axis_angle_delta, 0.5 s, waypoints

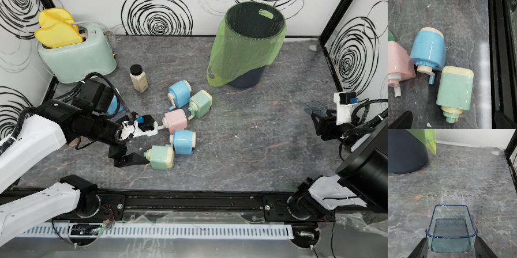R 280 -415 79, 88 21 -43, 23 -97 -1, 53. L 143 137 122, 3 -65 -76, -100 -6 1, 92. Camera -129 -1 703, 49 0 -87, 1 -100 0

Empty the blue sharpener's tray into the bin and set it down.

right position: 0.1 0.0 -3.8; rotation: -0.91 -0.42 0.06 0.3; gripper: 5.0
left position: 0.1 -1.2 -4.9; rotation: -0.25 -0.08 -0.97 1.5; gripper: 9.2
